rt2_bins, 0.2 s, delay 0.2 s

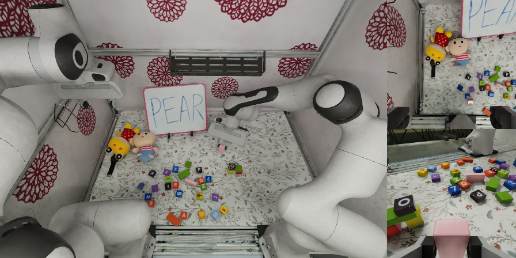R 422 -98 81, -68 31 -66, 43 90 -2, 28. L 331 374 466, 0 0 -100, 1 -100 0, 78. Camera -125 62 888, 64 -1 -77, 0 -100 0

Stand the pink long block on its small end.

0 128 128 125 128 128 129 195 128 128 128 128 128 128 0
